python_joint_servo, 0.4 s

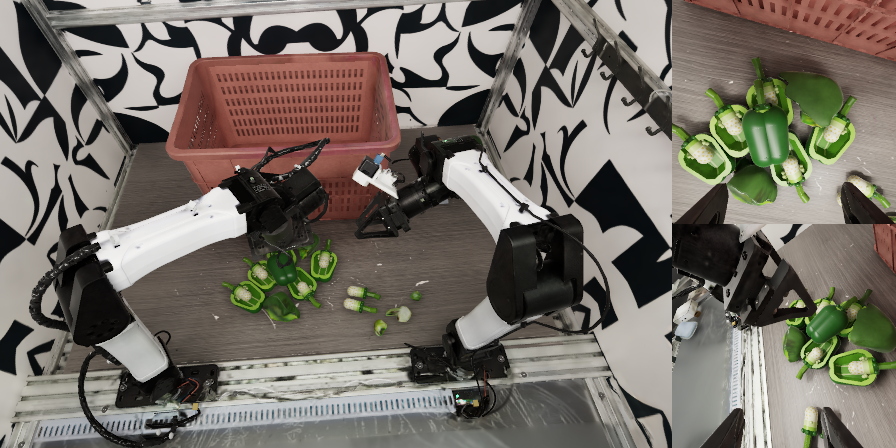R joints 11 85 71 -76 -61 -54, 222 -116 232, -15 86 -50, 84 -15 -52, 51. L joints -54 97 86 -67 -19 -66, 235 48 178, 36 3 -93, 21 -98 5, 75. Camera -186 -45 841, 57 -3 -82, -7 -100 -2
right.servo_j([0.184, 1.480, 1.231, -1.326, -1.059, -0.935])
right.gripper.move(0.051)
left.servo_j([-0.950, 1.688, 1.501, -1.161, -0.335, -1.157])
left.gripper.move(0.075)

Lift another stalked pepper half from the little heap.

right.servo_j([0.184, 1.480, 1.231, -1.326, -1.059, -0.933])
right.gripper.move(0.052)
left.servo_j([-0.957, 1.763, 1.369, -1.078, -0.369, -1.354])
